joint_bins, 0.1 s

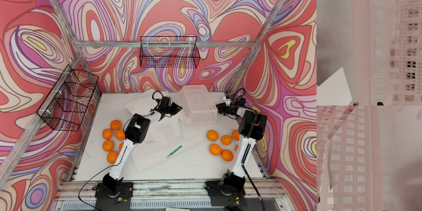R joints -23 142 101 -18 -59 14, 550 -386 33, 60 68 -43, 2 -55 -84, 15. L joints -32 149 110 11 31 -68, 530 -113 46, 39 -83 -39, 5 -41 91, 16. Camera -119 65 881, 63 -1 -77, -1 -100 0

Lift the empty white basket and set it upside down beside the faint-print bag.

128 128 128 128 128 128 27 128 128 128 128 128 128 21
